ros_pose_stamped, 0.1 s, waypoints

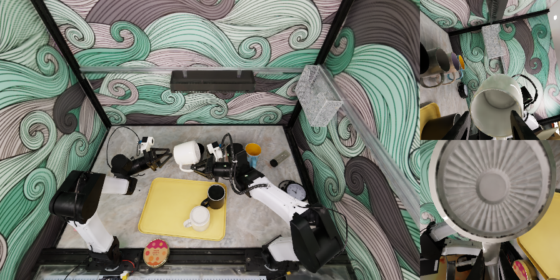R 273 -7 249, 19 95 -25, 13 -27 -95, 15. L 358 109 232, 36 -92 14, -24 5 97, 48. Camera -133 -67 898, 65 0 -76, 0 -100 0
right_pose: {position: {x: 0.2727, y: -0.0069, z: 0.2488}, orientation: {x: -0.789, y: 0.008, z: -0.115, w: 0.603}}
right_gripper: {position: 0.0148}
left_pose: {position: {x: 0.3585, y: 0.1088, z: 0.2315}, orientation: {x: 0.654, y: 0.057, z: 0.215, w: 0.723}}
left_gripper: {position: 0.0475}

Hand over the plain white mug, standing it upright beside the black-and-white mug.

right_pose: {position: {x: 0.2774, y: -0.0038, z: 0.2727}, orientation: {x: -0.765, y: -0.029, z: -0.153, w: 0.625}}
right_gripper: {position: 0.0000}
left_pose: {position: {x: 0.3590, y: 0.1097, z: 0.2315}, orientation: {x: 0.652, y: 0.063, z: 0.218, w: 0.723}}
left_gripper: {position: 0.0478}
